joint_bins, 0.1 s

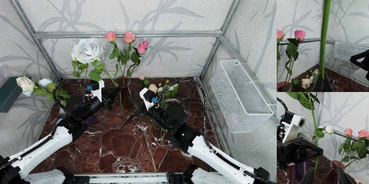R joints 45 58 50 16 -2 -10, 262 -41 399, 68 72 13, 70 -69 18, 39. L joints -32 70 49 35 20 -9, 311 32 386, 57 -79 22, -82 -57 8, 2. Camera -114 -51 882, 63 -1 -78, -2 -100 0

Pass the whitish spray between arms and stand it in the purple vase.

128 127 129 119 132 132 109 131 124 130 122 123 129 0
